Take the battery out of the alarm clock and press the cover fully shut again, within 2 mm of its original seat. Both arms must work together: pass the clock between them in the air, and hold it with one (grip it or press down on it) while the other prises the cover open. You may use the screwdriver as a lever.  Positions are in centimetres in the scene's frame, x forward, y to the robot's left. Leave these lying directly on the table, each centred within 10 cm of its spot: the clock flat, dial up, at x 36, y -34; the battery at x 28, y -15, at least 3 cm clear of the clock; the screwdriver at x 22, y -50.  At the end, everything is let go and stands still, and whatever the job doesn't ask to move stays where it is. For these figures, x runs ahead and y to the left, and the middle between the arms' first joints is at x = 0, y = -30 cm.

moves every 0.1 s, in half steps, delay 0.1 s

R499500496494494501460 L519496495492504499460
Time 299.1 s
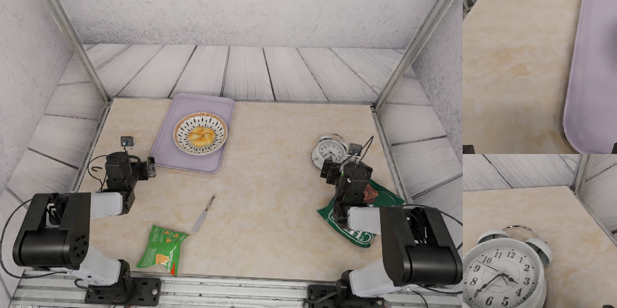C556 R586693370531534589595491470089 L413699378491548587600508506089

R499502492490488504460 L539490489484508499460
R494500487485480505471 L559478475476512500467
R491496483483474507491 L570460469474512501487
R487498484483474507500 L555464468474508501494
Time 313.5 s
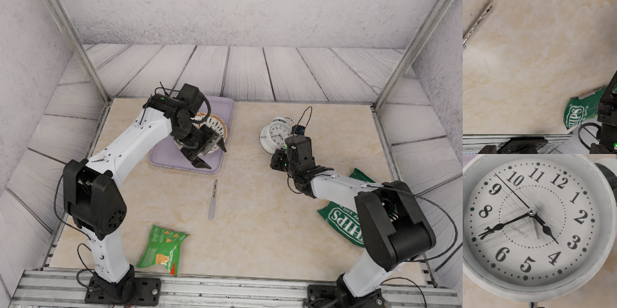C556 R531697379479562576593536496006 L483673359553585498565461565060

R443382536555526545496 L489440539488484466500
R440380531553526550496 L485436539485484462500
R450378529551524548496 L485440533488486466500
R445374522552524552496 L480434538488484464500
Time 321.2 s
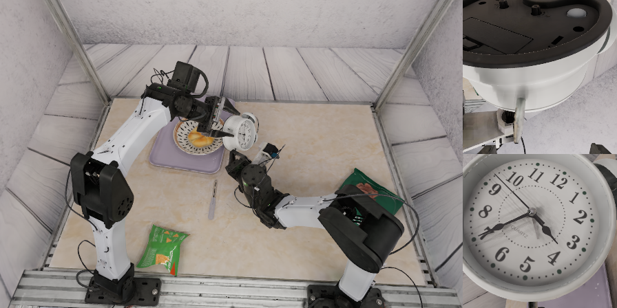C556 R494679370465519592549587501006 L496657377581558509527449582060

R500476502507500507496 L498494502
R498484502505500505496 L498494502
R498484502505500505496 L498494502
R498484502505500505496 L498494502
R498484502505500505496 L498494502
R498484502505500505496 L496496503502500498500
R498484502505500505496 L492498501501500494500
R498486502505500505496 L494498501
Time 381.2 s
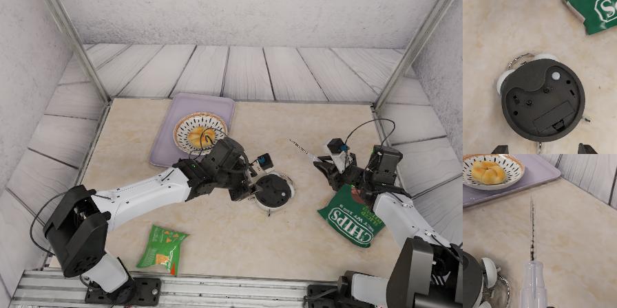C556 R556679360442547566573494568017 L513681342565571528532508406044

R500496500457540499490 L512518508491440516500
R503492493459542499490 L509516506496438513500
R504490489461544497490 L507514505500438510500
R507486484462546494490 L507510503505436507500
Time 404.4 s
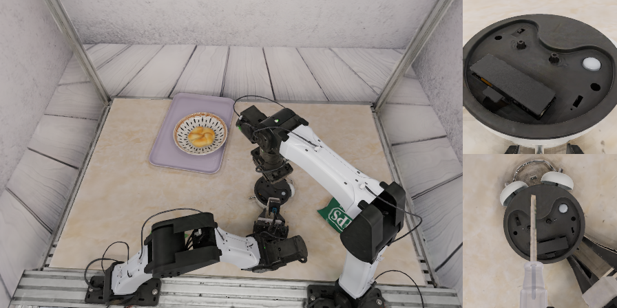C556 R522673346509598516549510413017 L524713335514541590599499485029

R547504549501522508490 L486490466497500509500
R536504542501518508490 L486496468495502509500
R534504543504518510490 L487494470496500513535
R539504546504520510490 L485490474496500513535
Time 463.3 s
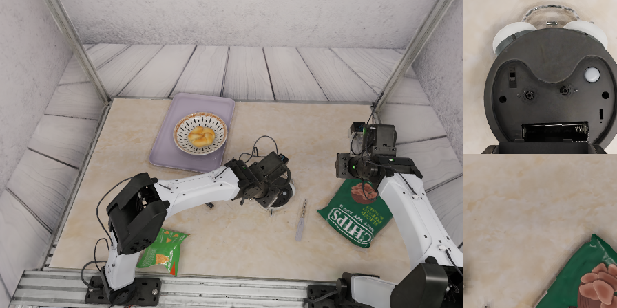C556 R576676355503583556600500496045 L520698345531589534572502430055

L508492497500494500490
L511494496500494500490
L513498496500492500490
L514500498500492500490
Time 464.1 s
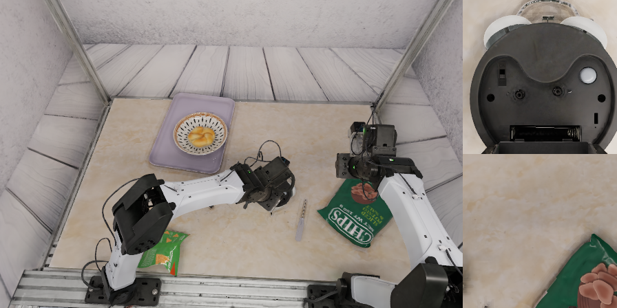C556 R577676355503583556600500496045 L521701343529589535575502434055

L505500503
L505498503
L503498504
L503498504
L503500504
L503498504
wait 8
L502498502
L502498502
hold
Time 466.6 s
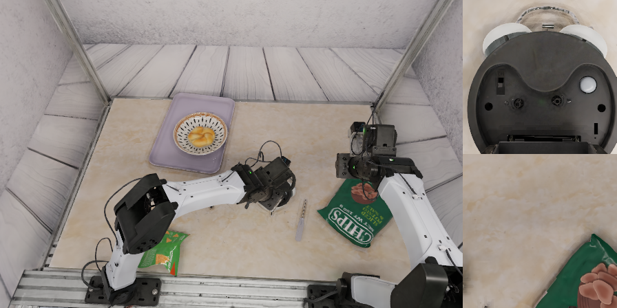C556 R577676355503583556600500496045 L523701344531588536575501434055

L491528494
L488530492
L488530492
L488528492
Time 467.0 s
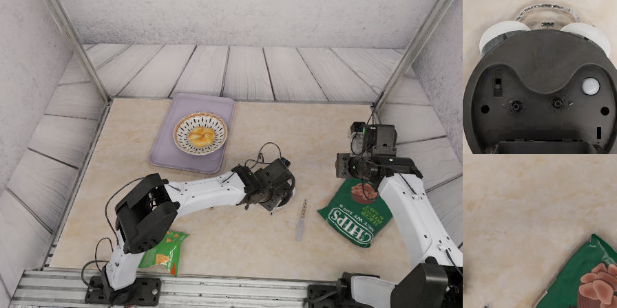C556 R577676355503583556600500496045 L523703344530588536575501434055

L490526492
L490526492
L490528492
L488526492
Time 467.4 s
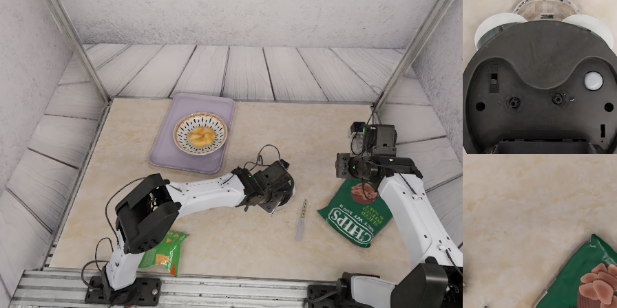C556 R577676355503583556600500496045 L522705344531588536575501434055

L489522494
L488520492
L488520492497502505490
L488520492497500505490
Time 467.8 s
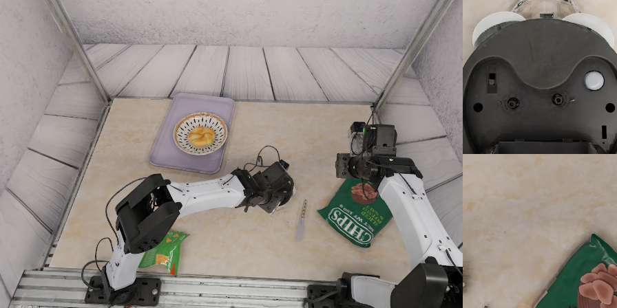C556 R577676355503583556600500496045 L523705344531588537575501434055

L488520492497502505490
L488520492497502505490
L488520492497502505490
L486520490497502507490
L486520490497502507490
L486520490497502507490
L500500500500500500490
hold
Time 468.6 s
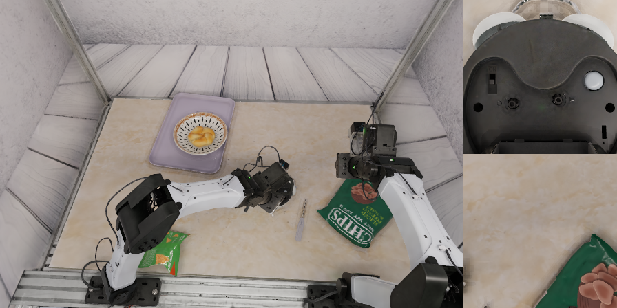C556 R577676355503583556600500496045 L523705344532587537576501434055

hold
hold
L500500500500500500514
L500500500500500500510
L500500500500500500507
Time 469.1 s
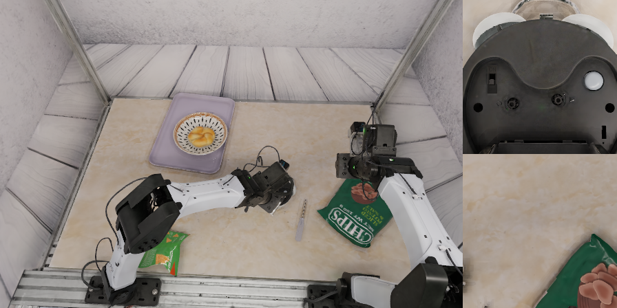C556 R577676355503583556600500496045 L523705344532587538576501435066

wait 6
L498488498
L500474498
L500460498
L500446500
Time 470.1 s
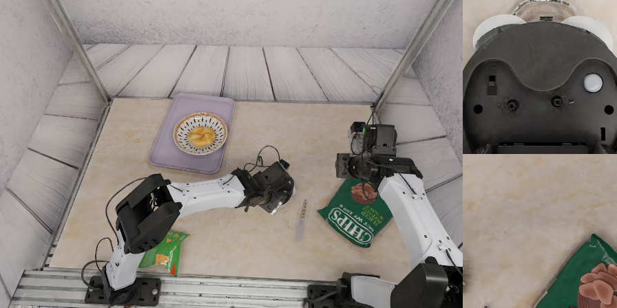C556 R577676355503583556600500496045 L523705344531588537576501435065

L500440500
L500438500
L498448498
L500452500
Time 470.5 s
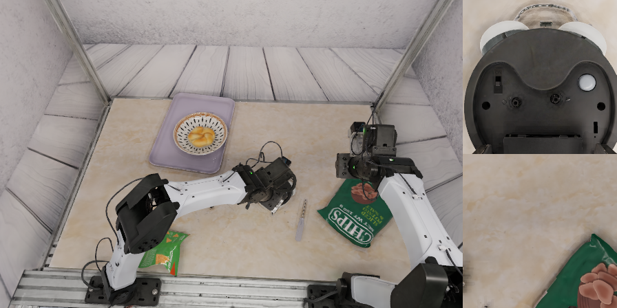C556 R577676355503583556600500496045 L523701344529588536576502435065

L500458500
L502456502503500493500
L505456503505500493500
L507456503505500491500
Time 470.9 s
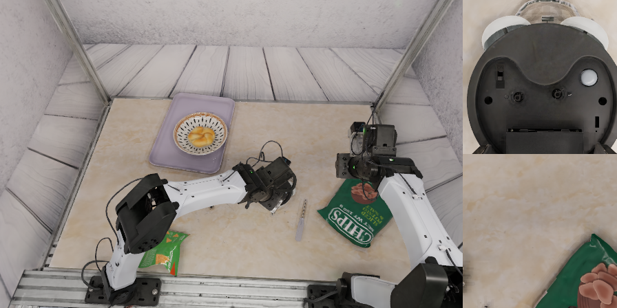C556 R577676355503583556600500496045 L522701344528589536576502435065

L507456503505500491500
L507456503505500491500
L505456503505500491500
L507456503505500491500
L507456503505500491500
L507456503505500491500
L505456503505500491500
L507456503505500491500
L507460503505500491500
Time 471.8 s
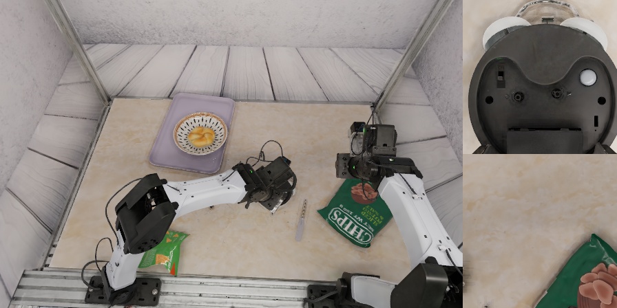C556 R577676355503583556600500496045 L522700344529589536576502435065

L505464503505500493500
L504468501503500493500
L504468501503500493500
L504468501503500493500
L504468501503500493500
L505468503503500493500
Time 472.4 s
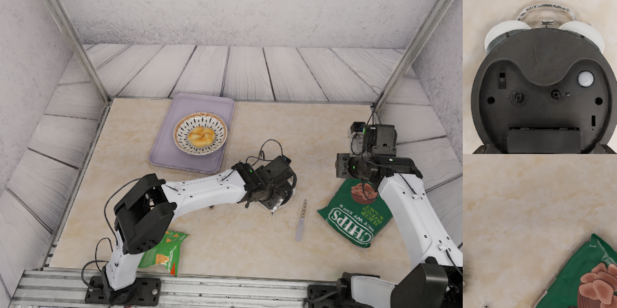C556 R577676355503583556600500496045 L522699344529589536576502435065

L505472503503500493500
L504480501
L502492500
L500496500
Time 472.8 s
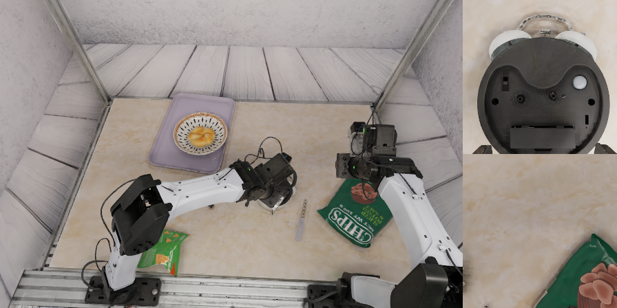C556 R577676355503583556600500496045 L523696344531587537576501435065

L500496500
L502496500500500500465
L500496500500500500465
L502496500500500500482
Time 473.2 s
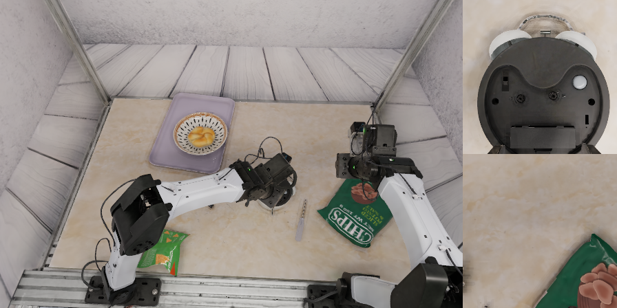C556 R577676355503583556600500496045 L523696344531587537576501435031

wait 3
L500506502
L502512502
L502514502
L503520504
L503526504
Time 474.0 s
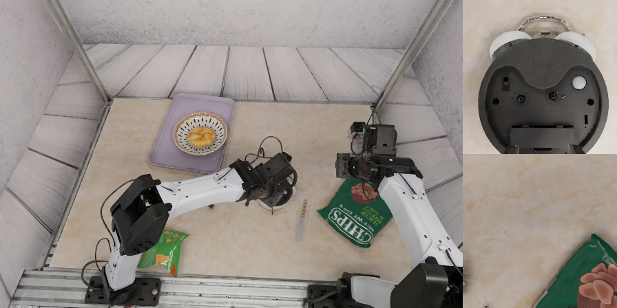C556 R577676355503583556600500496045 L523696344531587537576501435031

L503530504
L498536502
L496544501
L494548501
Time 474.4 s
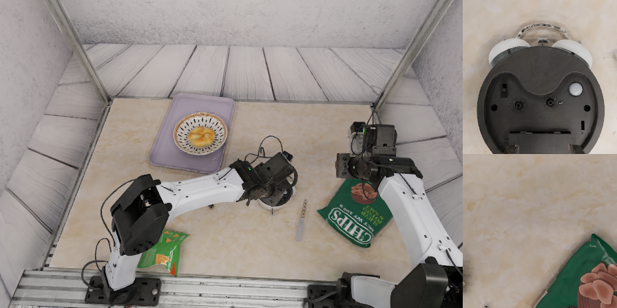C556 R577676355503583556600500496045 L524695345533586538576500435031

L494550501
L494554501
L494556499
L491560497497500507500
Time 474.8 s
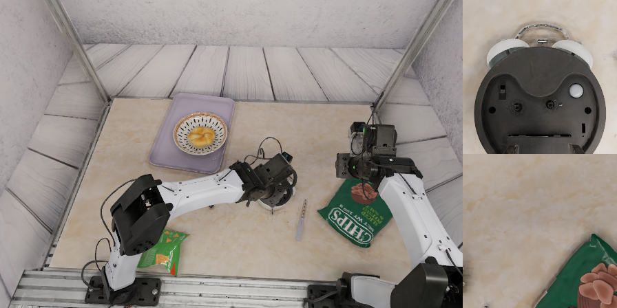C556 R577676355503583556600500496045 L524697345534586539576500435031

L491562497497500507500
L491560497497500507500
L491560497497500507500
L491560495497500507500
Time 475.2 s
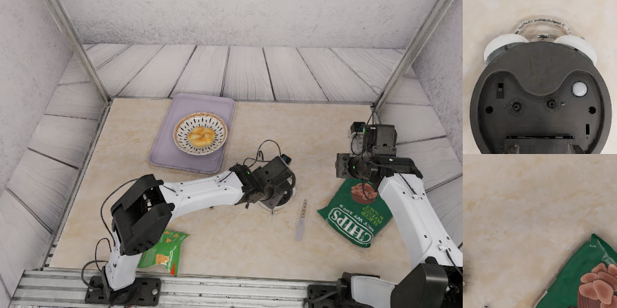C556 R577676355503583556600500496045 L524699345534586539576500435031

L489560496497500507500
L489562494497500507500
L491562494497500507500
L491558495497500507500
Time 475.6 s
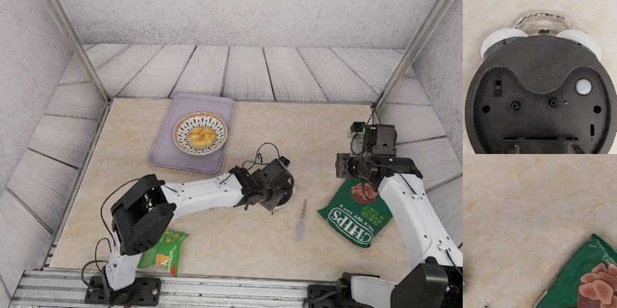C556 R577676355503583556600500496045 L523702344534586539576500435031

L491558494497500507500
L491560494497500507500
L488560492497500507500
L488560492497500507500
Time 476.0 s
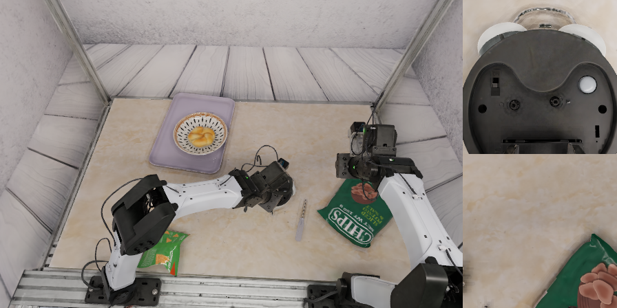C556 R577676355503583556600500496045 L523704344534586539576500435031

L488560490497500507500
L488560490495500509500
L485564486495500509500
L483566487495500509500
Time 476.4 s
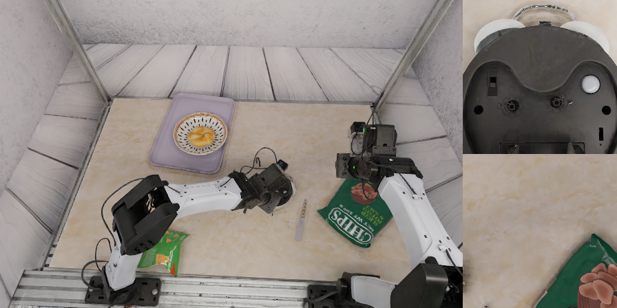C556 R577676355503583556600500496045 L523705344535585540576499435031

L483564487495500509500
L481564485494500511500
L477564484490500514500
L476564482490502514500
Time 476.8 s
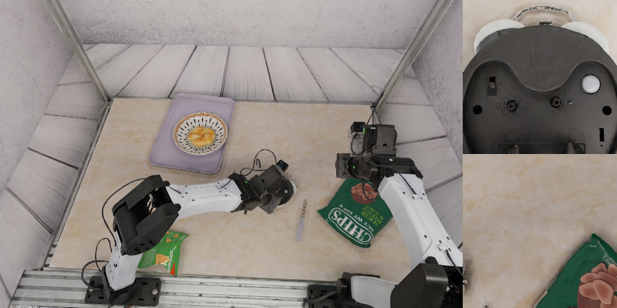C556 R577676355503583556600500496045 L524705345536583542576499435031

L476564482490502514500
L476564482490502514500
L476564482490502514500
L476564482490502514500
L500500500500500500500
L500500500
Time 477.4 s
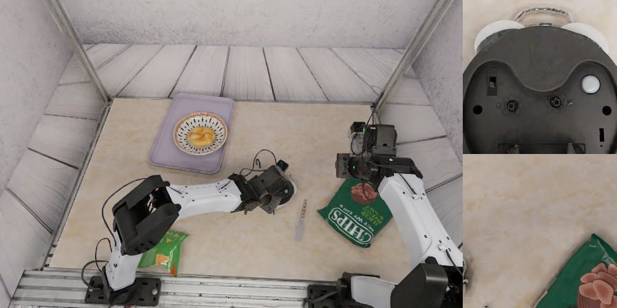C556 R577676355503583556600500496045 L524705345537583542576499435031

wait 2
L500476500
L500450500
L503428493502494500514
L505414485506488499514
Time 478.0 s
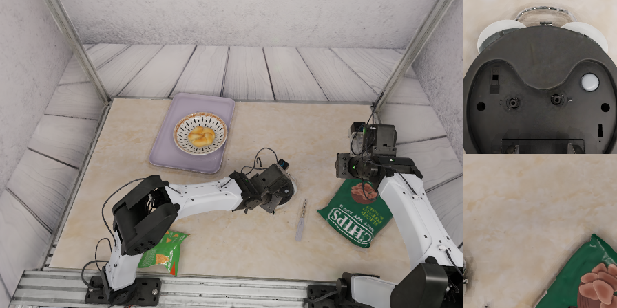C556 R577676355503583556600500496045 L524703345535584541576500435037

L506436466514474498508
L506464454520462497500
L499490449525454494500
L492502453531448491500
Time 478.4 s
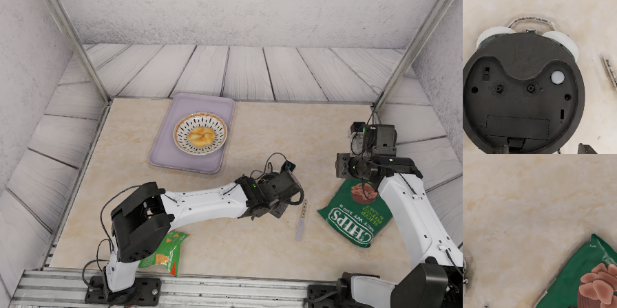C556 R577676355503583556600500496045 L528696336532581550583503444044

L483506462534446486500
L486498468539446481500
L491510483543448478500
L493528493545450478500
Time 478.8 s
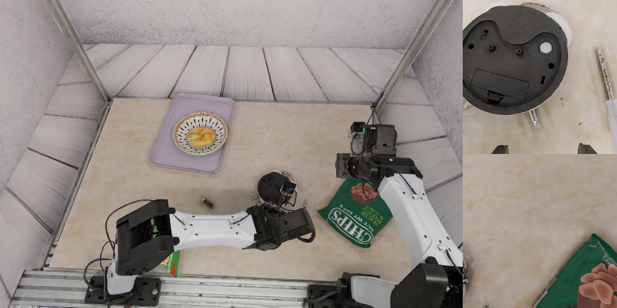C556 R577676355503583556600500496045 L528697326524570567593504462044

L489560508546452484500
L485576519547454488500
L485552521537466491500
L488536526533474490500
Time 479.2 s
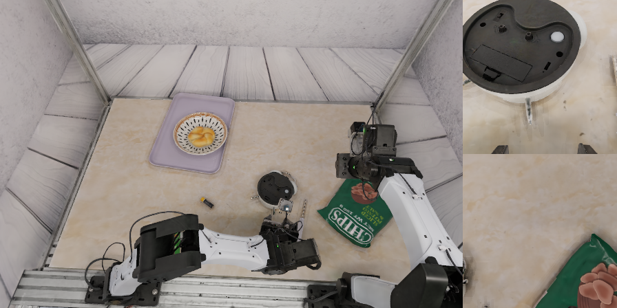C556 R577676355503583556600500496045 L528709325513556582598506481044

L495520529530480489500
L498514525525484490500
L495522529518488497500
L496516533514492498500
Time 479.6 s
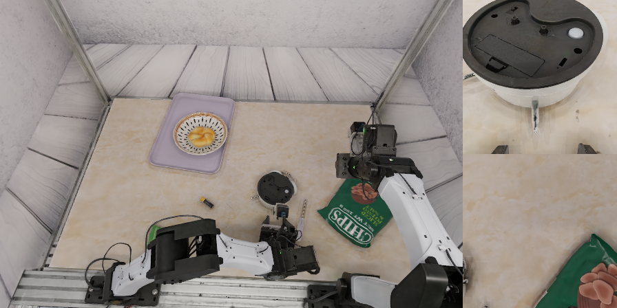C556 R577676355503583556600500496045 L528713328510548587599502488044

L498512535512494498500
L496512533511494502500
L489516532509494506500
L487516531510496508500
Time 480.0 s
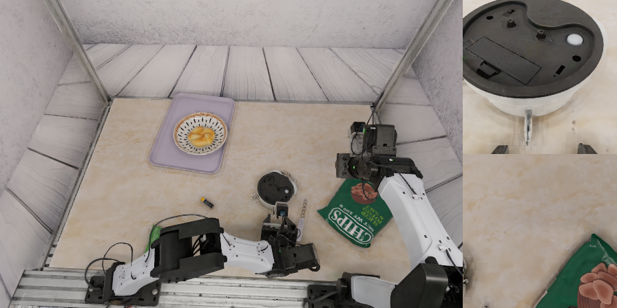C556 R577676355503583556600500496045 L529713330510546588599499489044

L489514530507496507500
L489514532507496507500
L487518533508496509500
L486518527506498509500
